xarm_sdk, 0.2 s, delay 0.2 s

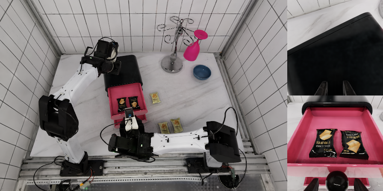R 186 70 166, 89 17 -43, 18 -98 -1, 48. L 469 149 201, 60 -19 -78, -31 -95 0, 22. Camera -109 22 884, 50 -2 -86, -3 -100 1
right.set_servo_cartesian([186.3, 70.2, 165.5, -178.5, -64.4, 9.1])
right.set_gripper_position(439)
left.set_servo_cartesian([469.1, 148.7, 200.5, -180.0, -39.0, -18.0])
left.set_gripper_position(205)

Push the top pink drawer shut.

right.set_servo_cartesian([186.2, 68.2, 160.2, -181.7, -64.8, 11.6])
right.set_gripper_position(447)
left.set_servo_cartesian([463.7, 148.8, 178.0, -180.1, -35.4, -18.4])
left.set_gripper_position(199)
